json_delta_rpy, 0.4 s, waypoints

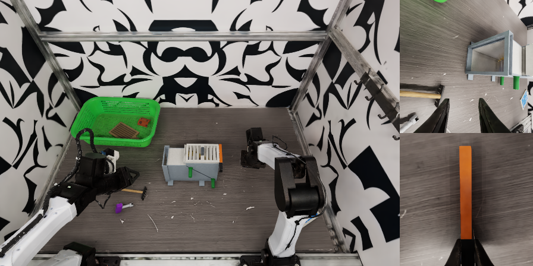R 399 -290 18, 33 -7 -94, -14 -99 2, 13. L 274 176 136, 55 -48 -69, 7 -79 61, 34. Camera -108 -57 884, 62 -1 -79, -1 -100 1

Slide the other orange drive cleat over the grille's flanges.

{"right": {"position": {"x": 0.0, "y": -0.8, "z": -0.2}, "rotation": {"roll": -0.5, "pitch": 0.0, "yaw": -0.5}, "grip": 0.00}, "left": {"position": {"x": -0.2, "y": -0.2, "z": 0.0}}}
